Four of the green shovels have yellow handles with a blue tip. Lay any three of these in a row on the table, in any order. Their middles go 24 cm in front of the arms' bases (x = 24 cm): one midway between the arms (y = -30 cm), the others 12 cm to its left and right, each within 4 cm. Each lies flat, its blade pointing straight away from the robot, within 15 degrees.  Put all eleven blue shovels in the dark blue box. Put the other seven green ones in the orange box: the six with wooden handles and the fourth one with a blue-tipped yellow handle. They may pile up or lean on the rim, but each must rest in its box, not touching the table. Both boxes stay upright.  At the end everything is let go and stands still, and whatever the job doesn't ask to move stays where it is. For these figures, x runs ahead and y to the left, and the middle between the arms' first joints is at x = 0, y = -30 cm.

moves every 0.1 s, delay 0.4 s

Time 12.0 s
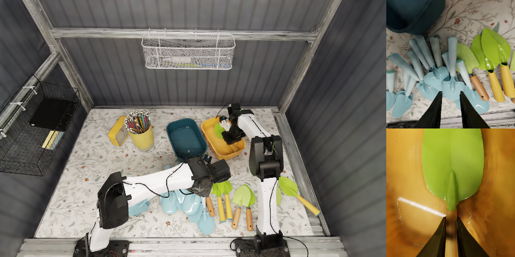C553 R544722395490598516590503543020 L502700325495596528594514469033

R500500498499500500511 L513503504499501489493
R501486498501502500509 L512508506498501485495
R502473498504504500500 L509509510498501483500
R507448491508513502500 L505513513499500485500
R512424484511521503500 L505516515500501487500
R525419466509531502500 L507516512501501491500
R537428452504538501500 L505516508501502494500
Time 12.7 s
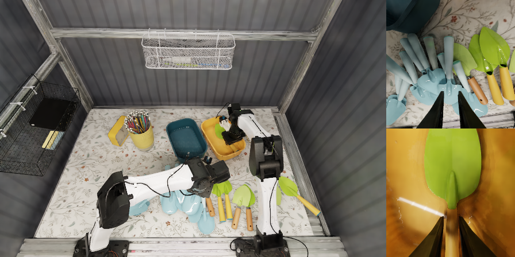C553 R544722395489598516590503543030 L503705325499597525595509470027

R545450436498543501500 L505512506501502496500
R549466430494545501500 L502513504500502497500
R548470430495545501500 L499512503499501499500
R547467434498545501500 L497513501
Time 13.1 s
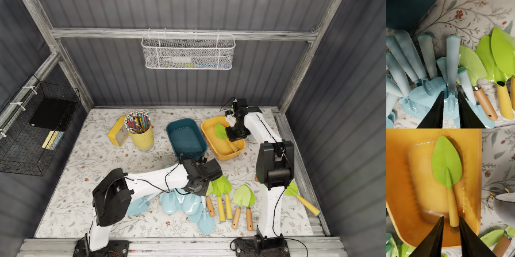C553 R547704389489596525596504527030 L502713329505597524596502472027

R546483445501542500500 L497511500
R546503454501538499500 L498508500
R533529472497525498500 L499505500
R521543491496513498500 L499504500
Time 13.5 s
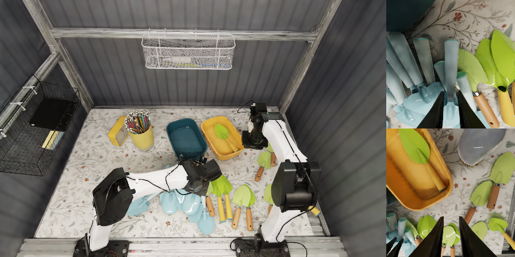C553 R562692369497597523599507485030 L502715330507597525596500472027

R511537500497505498500 L499505500
R507530500496503498500 L499504500
R505515501498502498500 L499504500
R505505503500502498500
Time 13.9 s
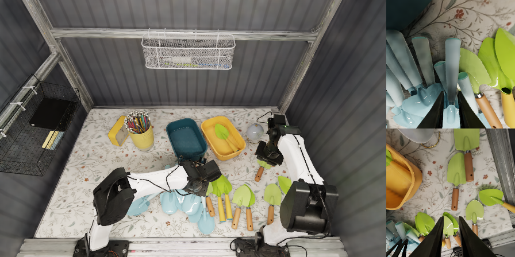C553 R574695354503598519588506453030 L502716330507597525596501472027

R505501502501502497500
R505500501500502498500
R504500500
R504501499
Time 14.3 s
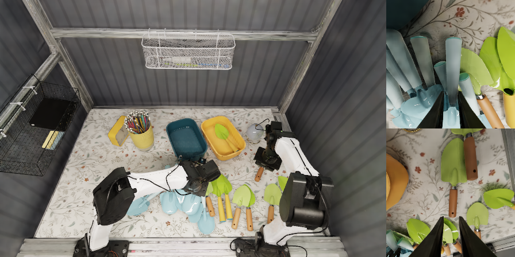C553 R575704353503599514587504451030 L502717330507597524596500472027

R504500500
R503500500
R503500500
hold
hold
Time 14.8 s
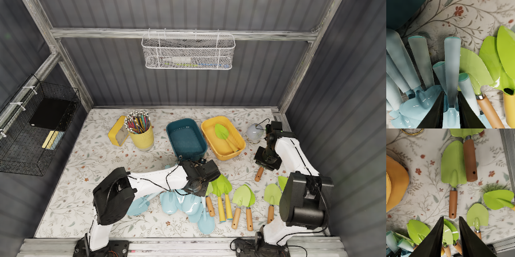C553 R575704353504599515587504450030 L502718330508597524596500471027

hold
hold
hold
R501508509504500499506 L500499500500500501474
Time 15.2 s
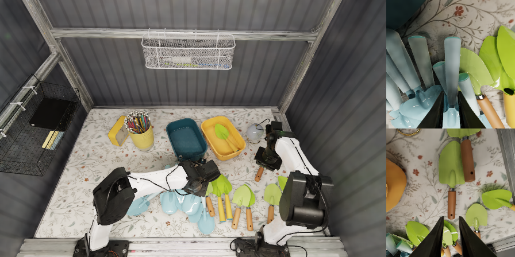C553 R576705353505599514586503449030 L502718330508597524596500471027

R503517516507500499506 L500499500499500501474
R504531515506500499500 L499499500500500501485
R504541511503500499500 L500499500500500500485
R503539506501500500500 L497495499499500502485
R502532504501499500500 L493490496498500504490
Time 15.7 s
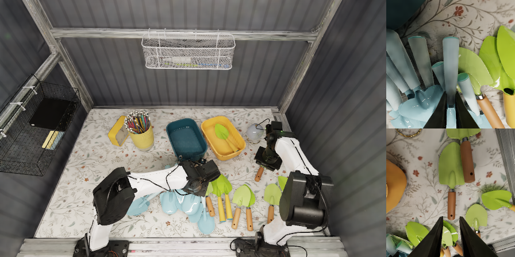C553 R576705354506599516586503449034 L502718330508597524596500471016

R502522503501499500500 L492479495497500504490
R501517502 L492470496498500504490
R500513500500499500500 L495457498
R499512496498499500500 L498448499
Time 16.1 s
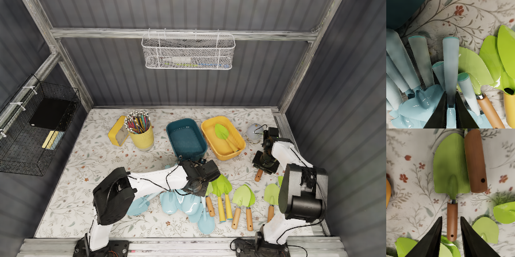C553 R577717356506599516586503448035 L501717330507597523596500471016

R499509496 L504450502502500497490
R499506496 L507457504503500494490
R499504496 L503472501502500496490
R499504496 L501480500502500497490
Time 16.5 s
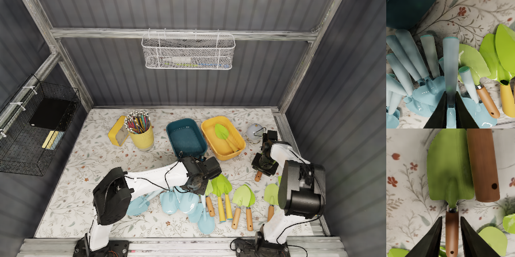C553 R578722356506599516585503448035 L500710329503598521596504471016

R499504496 L501483500502500497490
R499504496 L501484501502500496490
R499503497 L502484501502500496490
R499502498 L502484501502500496490
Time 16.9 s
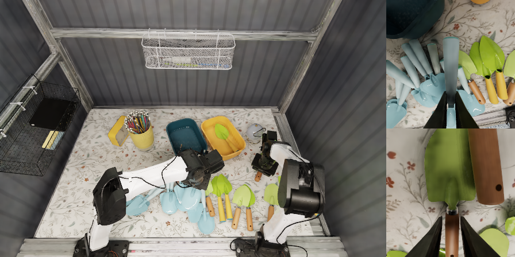C553 R578723356506599515585503448035 L502702330505597522596502471016

L502485501502500496490
L502486501502500496490
L502491501
L501498501
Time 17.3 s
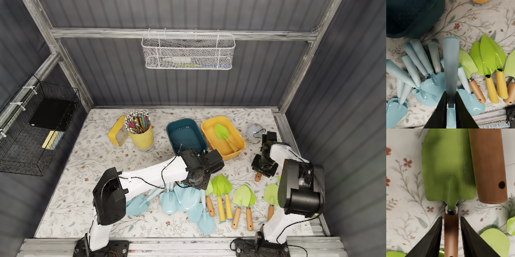C553 R578723355506599515585502448035 L502701330504598522596502471016

L501502500
L500503500
L500503500
L500503500
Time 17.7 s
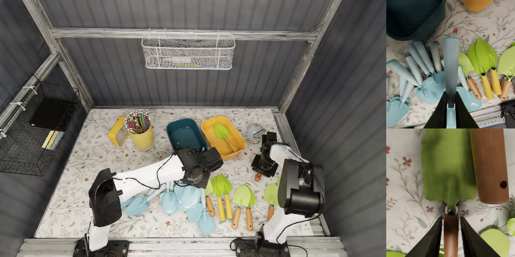C553 R578724355506599515586502448035 L502697330507597524596500471016

L500503500
L500503500
L500503500
L500503500
L500503500
R500500500500500500464 L497501514502494500490
R500500500500500500464 L493499528504489500490
R500500500500500500479 L489495553507481498490
R500500500500500500479 L487493572510474497490
R496495494499501500479 L484494581512472497490
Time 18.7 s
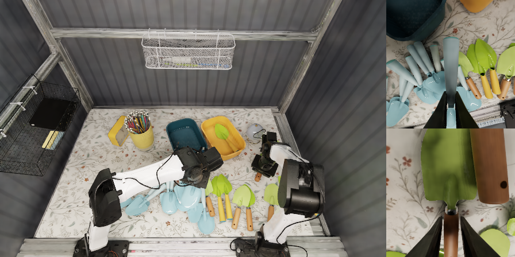C553 R578724355506599515586502449035 L502697330508597523596500471016

R491489488498502500490 L482496581513471497490
R483477481 L481496579513473496490
R473464474499501500490 L483495578514474495490
R463448475502495500490 L482499579514474495490
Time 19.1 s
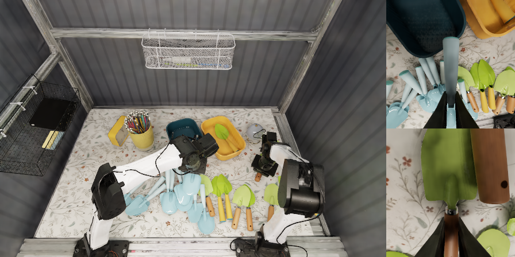C553 R578724355506599514586502449022 L500694347508595530599496488016

R457439477503491501490 L482504579514475496490
R452437488506479502490 L478528563508478501490
R449436501509470502490 L474551546502481506490
R451448529513464501490 L475565521494487509490
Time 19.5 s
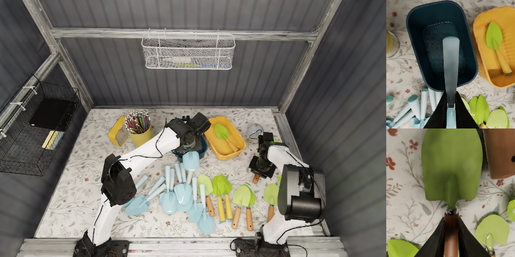C553 R572718351506599513587502450022 L495692372504590543598489515016

R453462551515460501490 L481565507492492510490
R462482566513462500490 L487550500493496508490
R467498574511463499490 L489539497494497507490
R469504576511466499490 L491530498496497506490
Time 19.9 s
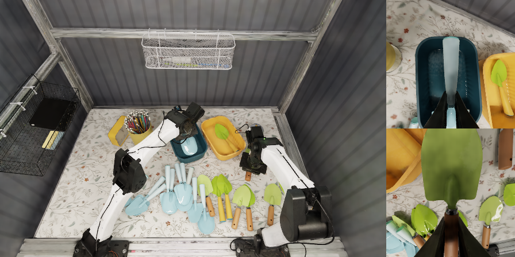C553 R556701349502598521596504472022 L488700392495587549593487534016

R468503576512468499490 L491527499497497506490
R466513567509471500490 L492522499498497505490
R465525557504474500490 L493517499498498505490
R468537534498481500490 L494515499499498504490
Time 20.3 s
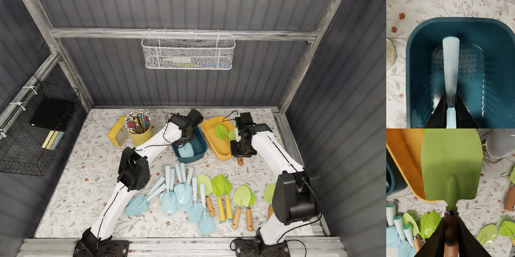C553 R547699367495596528600503507022 L485713392488590541593495537016

R472541517494487500490 L494514500499498504490
R478531505495492501490 L494514500499498504490
R481520504497496502490 L494513500499498504490
R485508506500497503490 L494513500499498504490
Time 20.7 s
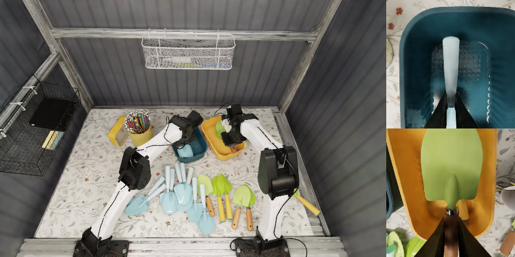C553 R539708385491596528595500532022 L484716392487591540593497538016

R486502507501498503490 L494512500499498504490
R488498507501498503490 L495512500499498504490
R488497507502498503490 L495511499499498503490
R489497505501499503490 L496508499499499503490
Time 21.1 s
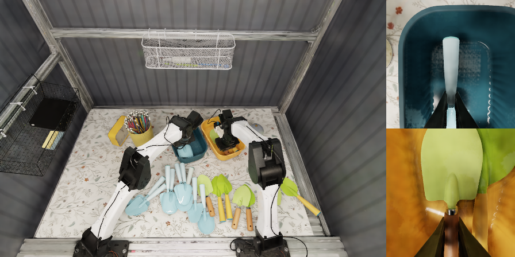C553 R535722385492598517592501540022 L484716392487591540593497538016

R490497504501499503490 L496505498
R490497504501499503490 L497503498
R490497504501499503490 L498501498
R491497503501499503490 L498501498
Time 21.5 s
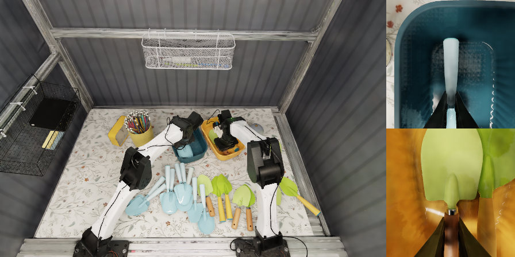C553 R534723386492598518592501540022 L484718393485591540592498539016

R494497502 L498501498
R497498502 L499501499
R499498502
R500498502
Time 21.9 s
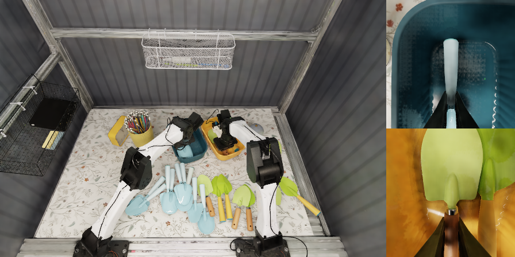C553 R533723386491598518591501541022 L484719393484590540592499540016

hold
hold
hold
hold
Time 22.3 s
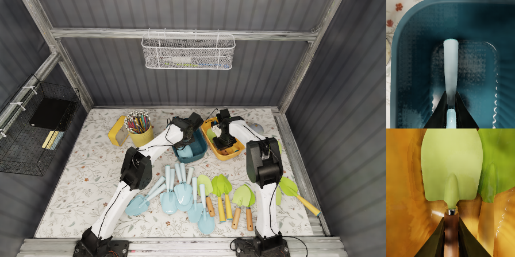C553 R532722387489598518591503541022 L483719393484590540592499540016

hold
R501500500500500500514 L499499499500501500514
R501500500500500500511 L499499499500501500511
R501500500500500500509 L500498499500500500509
L506490503502500496500
L509487505503500494500
L510487505503500494500
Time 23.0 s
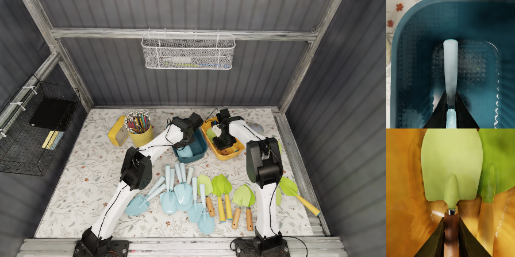C553 R532722387489598518591503541028 L482720392482590539592501540022

R501487499502500500500 L510473505505499492500
R501474497504501501500 L510461505507499491500
R506449495508502502500 L510440493509498489500
R511424492512504503500 L511418484512498486500
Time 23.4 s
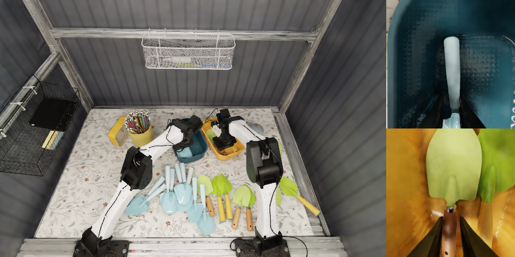C553 R532722387489598518591503541033 L481722391479591537592506539027

R530418486511510503500 L514421458508500487500
R548427479507515502500 L519437437504503489500
R569458473498521500500 L524464418498507493500
R579483468492523499500 L524483411495509496500
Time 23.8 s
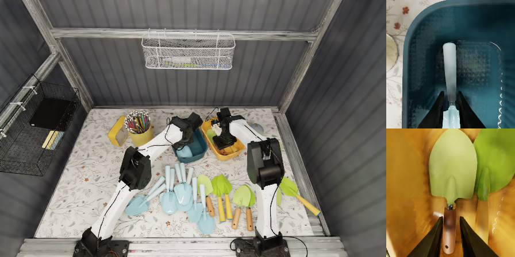C553 R532717387488597522591502541033 L481716391482590540592501540027

R580497465489524499500 L520489411495509497500
R578498464489524499500 L516486414496508496500
R577492467493525499500 L517484417498509494500
R576488469495525499500 L518486418498510494500
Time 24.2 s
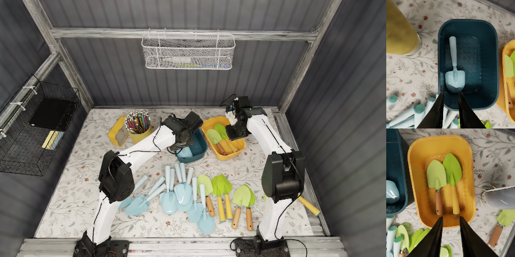C553 R546694385489593535596501528033 L484696372489589544593494536027

R575494472496525499500 L513508442497508498500
R574502476496524499500 L508528466495504501500
R554518484495517500500 L499536488494500504500
R535533492492511501500 L494534498495497505500
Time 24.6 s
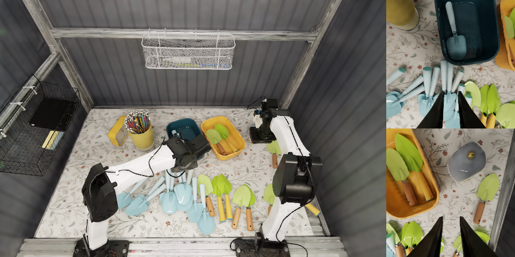C553 R573694379497596528600503501033 L489693345495591541597495523027

R515538496491505502500 L496523499496498503500
R504535497491502502500 L497514498497498501500
R502517497495501500500 L498508497
R501506496 L498507496
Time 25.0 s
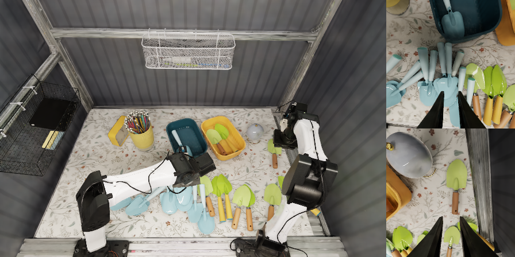C553 R596695373503597524597503477033 L491698334495592539599498516027

R501503496 L497507496
R501502496 L497507496
R501502496 L497506496
R501502496 L499504497
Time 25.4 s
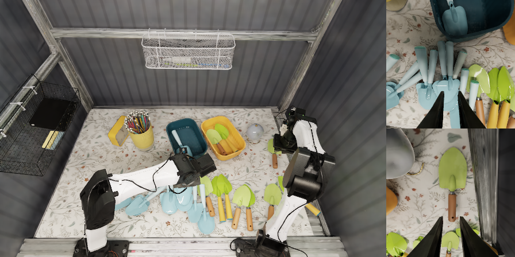C553 R598705373501599517597504475033 L491701334493592538599500517027

R501502496 L500502499
R500502496
R500502496
R500501497
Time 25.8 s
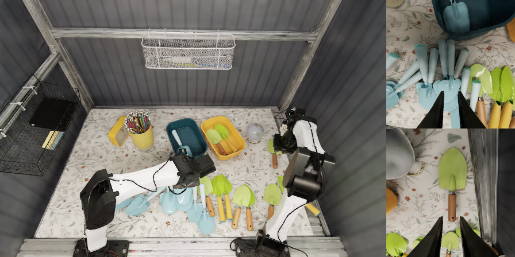C553 R598705373501599517597504475033 L490703334493593537598501518027

hold
hold
hold
R501507506503499500500 L503508504495502498493
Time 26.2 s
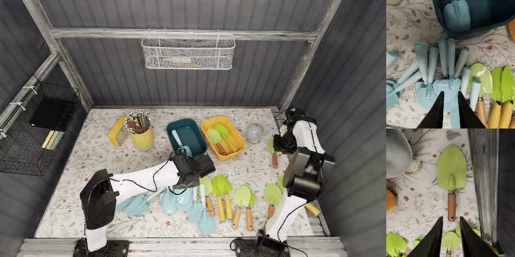C553 R598706372501599516597503474033 L490703333493593536598501518027

R503516512505498499500 L506516508490504496493
R503528512505498499500 L505527515490503496500
R503535512504498499500 L504531519491503496500
R502535510502499500500 L505527515495503497500
R501532508 L503523511498503498500
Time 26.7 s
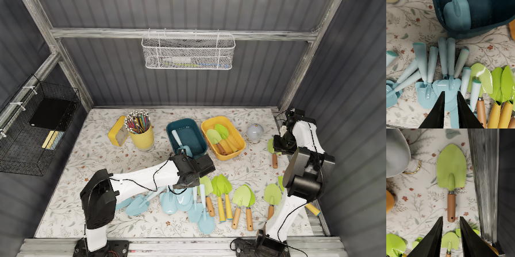C553 R598707372502599516596503474033 L490704334493594534598500519022

R501524507501499501500 L502518505500503499500
R501518506 L501516502500503500500
R500514505500498501500 L500512501
R498513501 L498511500499502502500
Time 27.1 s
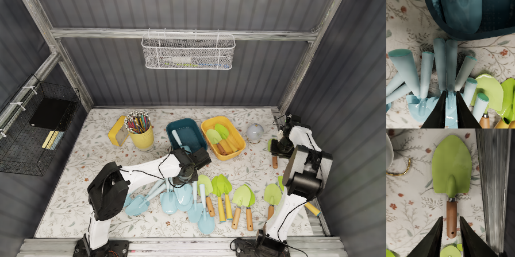C553 R599717373502599517596503474033 L490714340495597526598500521020

R498511500 L497508499499502502500
R499508500 L497505499499502502500
R499506502 L498503499
R499505502 L498503499
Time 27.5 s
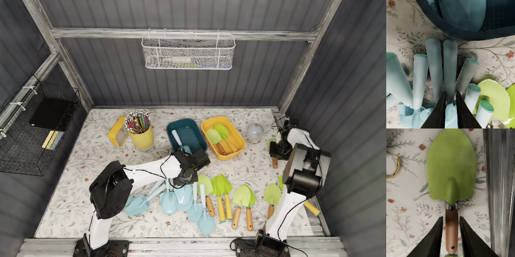C553 R599721374502599517596503474033 L490718341496597526598498520020

R499505502 L497503499499502502500
R499505502 L497503499
R499505501 L498503499
R499503501 L498502498
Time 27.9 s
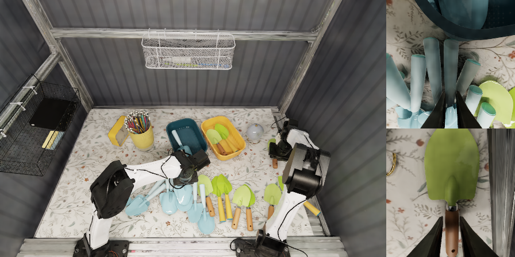C553 R599722373502599517596503474033 L490719341496597526598499520020

L498501498
L498501499
L498501499
L498500499
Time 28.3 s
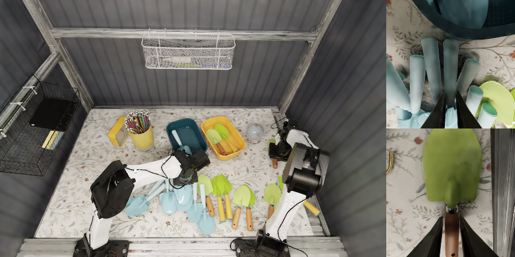C553 R599723373502599516597503475033 L490719341496597525598499519020

L498500499
L498501499
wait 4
R501500500499501500467 L500500499500500500480
R501500500499501500467 L500500499500500500480
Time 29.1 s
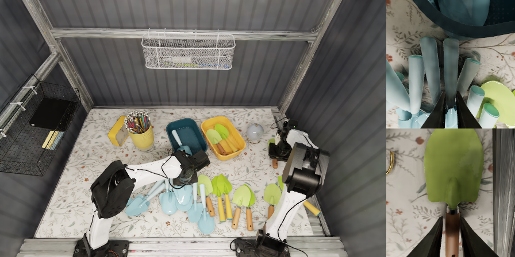C553 R598724374501599516597503475033 L489719341495597525598500518020

R501499501499501500478 L500500500500500500485
R501499501500500500478 L500500500500500500485
R500499500500500500478 L500500500500500500485
hold
hold
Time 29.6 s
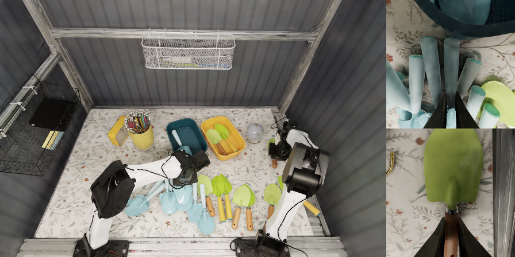C553 R599724374501599517597503475023 L489719341495597525598500518016

R499495495498500500490 L497496495499499501490
R497490491496500501490 L494492490499498502490
R497479489495500501490 L493483483498498503490
R497469489495501501490 L491474476498498503490
R499455493 L494461470499498502490
R500445496500501500490 L500449468
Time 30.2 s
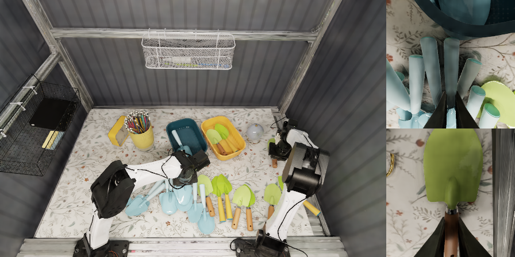C553 R598723374501599516597503475023 L489719341495597525598501518016

R502448502503501499490 L509449476503500495490
R502453506506500497490 L514453486505500492490
R501467503505500498490 L514465497506500492490
R500477500504501498490 L512474500505499493490
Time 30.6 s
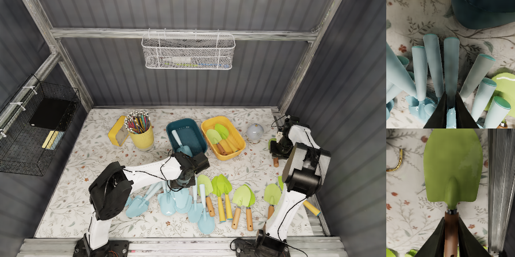C553 R598717372499599511597504475023 L485716334488597521598508519016

R500482498503501499490 L511478501505499493490
R500483499504501498490 L512479502505499493490
R501483500504501498490 L513479503505500493490
R501483500504501498490 L512479503505500493490
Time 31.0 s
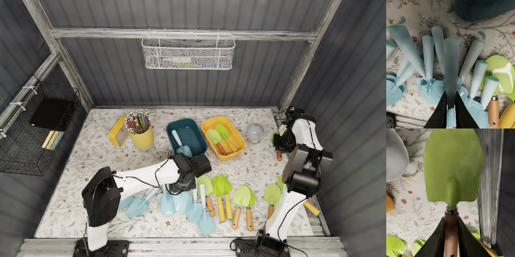C553 R599708374500599513597503475023 L486709329489597521598507518016

R501485500504501498490 L511480503505500493490
R501491500 L507486503503499495490
R501497500 L504493503502499497490
R500503499 L502500502
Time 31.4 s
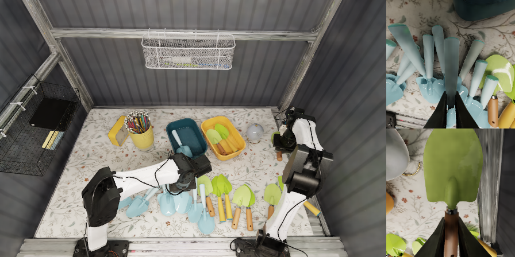C553 R599707374500599513597503475023 L487708329490597521598506518016

R500504499 L500503501
R500504500 L500503501
R500504499 L500503501
R500504499 L500503500
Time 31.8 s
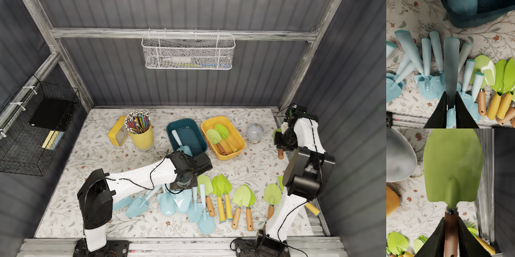C553 R599703374501599517597503475023 L489702329495597525598500519016

R500503499 L499503500
R500502500 L499503500
L499503500
L498503499
L498503499
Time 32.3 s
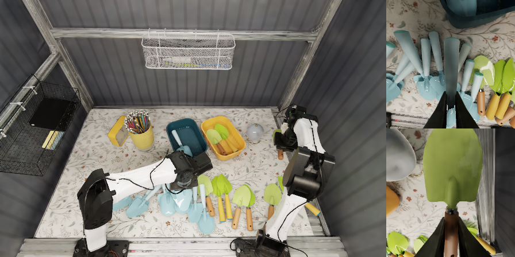C553 R599703374501599516597503474023 L489702330496597525598499519016

R499489498501499500490 L497491498500501500490
R498477496502498499490 L495478496500502499490
R487457501506494498490 L499458510502503493490
R476438506511489496490 L504438525505502487490
R456442517512482496490 L510443550507501483490
R439459522509476497490 L508460568506499483490
R429486523503473498490 L504487574503500488490
R428504522499473499490 L507507575501502491490
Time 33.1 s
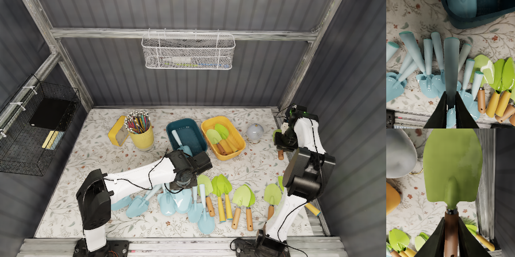C553 R597700373501599517597503476023 L489698330497597526598498518016

R430512523499474499490 L510517573500504493490
R432516526500475499490 L511516572501506493490
R432517525500475499490 L511510574504507491490
R431517527502476499490 L510508576506507491490
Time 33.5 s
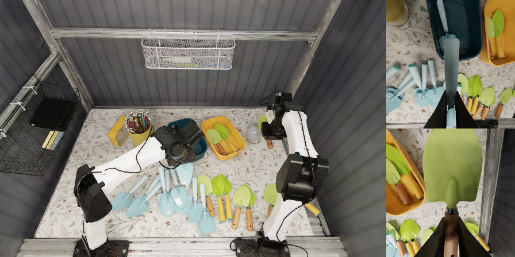C553 R581687379500596526600501496023 L489684349510594534596482523016

R436528522499478499490 L503521569504507493490
R442540515495480498490 L497535562501506495490
R457548508492485498490 L489547537495505499490
R469550504490490498490 L486550519492503501490
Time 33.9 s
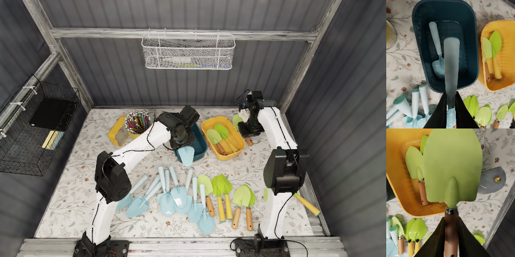C553 R555692386494597523597500526023 L490692376514593535594477524016

R482541501492494498490 L488540504491502502490
R487531502494496499490 L492531499493501501490
R490519501497496499490 L495525498494501500490
R491513502499497500490 L496522498494501500490
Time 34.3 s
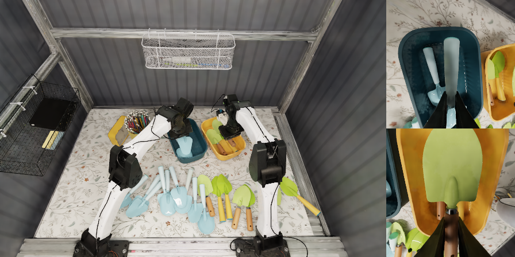C553 R537705389492599514590501544023 L487703394515592535594476524016

R492508503500497500490 L498516501496501499490
R494507503 L499512502497502498490
R495507503 L500508502498502498490
R495507502 L500506502498502498490
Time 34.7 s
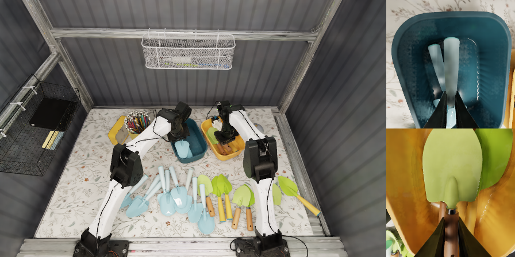C553 R534715388493600507589503546023 L484711393511595529595481526016

R495507502 L500506502498502498490
R495506502 L501506502498502498490
R496505502 L501506502
R497502502 L501503502
